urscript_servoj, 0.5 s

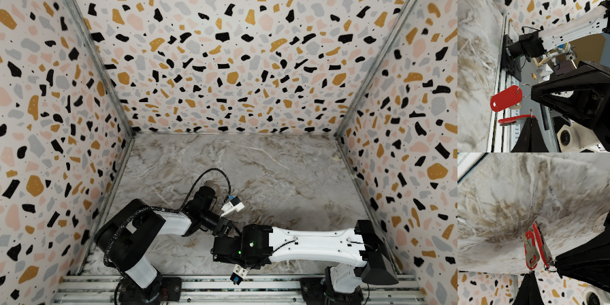R joints 82 96 79 -78 29 -63, 116 -38 147, 47 -14 -87, 51 85 14, 1. L joints -37 94 30 31 81 -34, 129 2 134, -48 -87 -9, -39 13 91, 2. Camera -121 57 875, 64 -1 -76, 0 -100 2
servoj([1.4388, 1.6675, 1.3794, -1.3650, 0.5025, -1.1026]) # right
rq_move(251) # right
servoj([-0.6498, 1.6465, 0.5239, 0.5429, 1.4101, -0.5886]) # left
rq_move(250) # left

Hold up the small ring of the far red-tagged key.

servoj([1.0768, 1.5173, 1.2239, -1.3348, 0.2925, -1.4777]) # right
rq_move(255) # right
servoj([-0.6498, 1.6465, 0.5248, 0.5429, 1.4101, -0.5886]) # left
rq_move(255) # left
